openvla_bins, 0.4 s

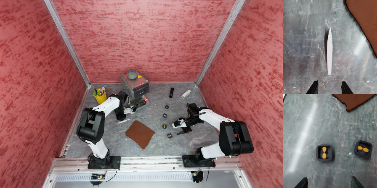R 256 261 825, -60 61 52, -30 -78 56, 50. L -153 186 883, -2 63 78, 32 74 -59, 28. Camera 870, 1 -64 -77

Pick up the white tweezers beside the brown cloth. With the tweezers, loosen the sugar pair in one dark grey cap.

128 128 128 128 128 128 133 128 128 127 128 128 128 76
